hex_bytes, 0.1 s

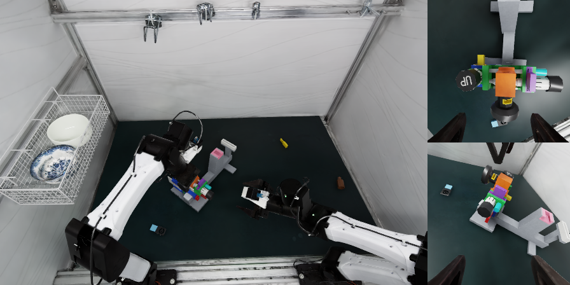R 99 706 353, -82 37 43, 30 -37 88, 75. L -107 654 413, 10 94 32, 81 11 -58, 76. Camera 875, 0 77 64, 100 1 0

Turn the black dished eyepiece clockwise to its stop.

8008008008008008002857FC8048007FC7FA807249
